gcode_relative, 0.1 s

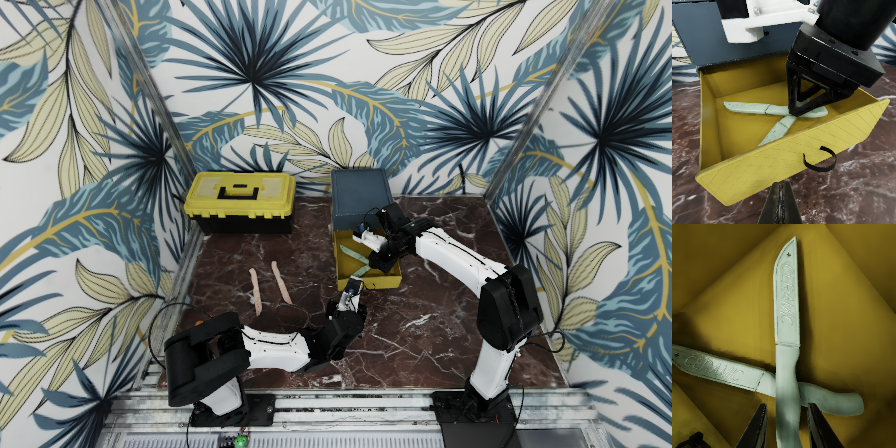R 367 -73 120, 23 30 -93, 81 -59 0, 28. L 259 -6 136, 89 -34 -30, -37 -93 -2, 3. Camera -105 59 902, 62 -2 -78, -1 -100 1

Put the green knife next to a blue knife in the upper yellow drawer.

T1 G91 G1 X-1.3 Y-0.8 Z8.0 A-0.2 B0.2 C0.0 S26.8
T2 G91 G1 X0.0 Y0.0 Z0.0 A0.0 B0.0 C0.0 S2.4
